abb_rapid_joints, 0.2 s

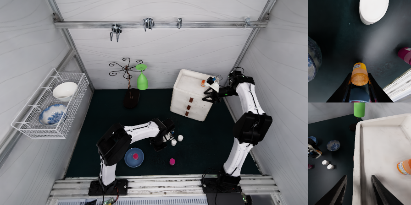R joints -12 117 119 -77 -49 -71, 446 -265 253, 32 70 -64, 91 -41 0, 52. L joints -53 108 74 -55 0 10, 209 36 47, 0 0 -100, -88 -47 1, 32. Camera -130 65 879, 64 -1 -76, -2 -100 0
T_ROB_R: MoveAbsJ [-11.8,116.5,118.5,-77.4,-49.4,-71.4], vmax, fine, tool0;
T_ROB_R: g_MoveTo 52.2;
T_ROB_L: MoveAbsJ [-53.2,108.1,73.9,-55.4,0.0,9.9], vmax, fine, tool0;
T_ROB_L: g_MoveTo 31.8;

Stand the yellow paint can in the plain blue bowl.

T_ROB_R: g_MoveTo 51.9;
T_ROB_L: MoveAbsJ [-50.1,88.0,61.1,-61.4,-0.2,3.5], vmax, fine, tool0;
T_ROB_L: g_MoveTo 0.0;
